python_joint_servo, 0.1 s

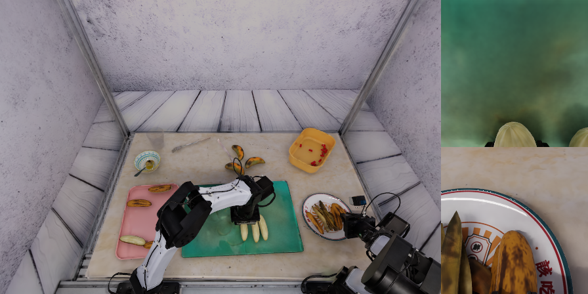R joints -45 72 15 6 -39 -39, 253 -405 55, 80 10 -59, 14 -99 2, 15. L joints -54 124 91 -58 0 -56, 240 -17 29, 0 1 -100, 5 -100 -1, 24. Camera -133 63 888, 66 1 -75, 0 -100 -1
right.servo_j([-0.784, 1.255, 0.258, 0.108, -0.680, -0.684])
right.gripper.move(0.015)
left.servo_j([-0.941, 2.157, 1.585, -1.006, 0.008, -0.976])
left.gripper.move(0.024)

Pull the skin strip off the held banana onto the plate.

right.servo_j([-0.788, 1.279, 0.238, 0.114, -0.705, -0.697])
right.gripper.move(0.014)
left.servo_j([-0.945, 2.157, 1.583, -1.008, 0.009, -0.974])
